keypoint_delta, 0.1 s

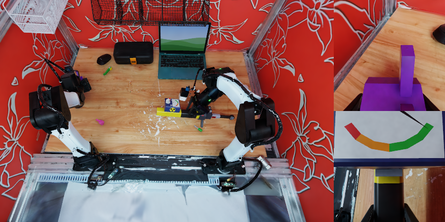R 108 734 369, -62 73 -29, -4 34 94, 33. L -484 812 593, -32 54 78, 93 1 38, 69. Camera 869, 1 89 46, 100 -1 0

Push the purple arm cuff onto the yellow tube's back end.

R500500500499504511500496489 L498496503496492503504493508
